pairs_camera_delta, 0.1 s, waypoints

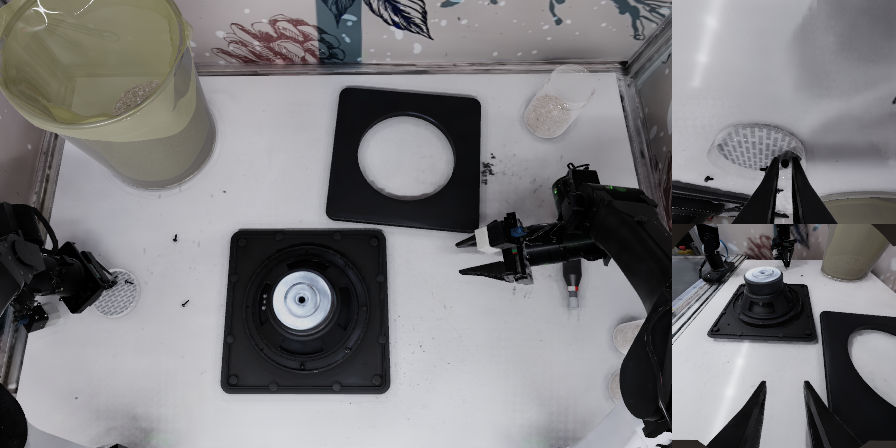R 206 54 769, -87 20 45, -6 -95 31, 41. L -399 97 849, 20 16 97, -66 -71 25, 15. Camera 848, -1 -31 -95

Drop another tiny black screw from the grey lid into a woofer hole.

R: position x=+0 y=+0 z=-1 rotation rx=+0.0 ry=+0.3 rz=+0.1 grip=-1 | L: position x=+0 y=+3 z=-6 rotation rx=-0.4 ry=+0.1 rz=+0.5 grip=-15
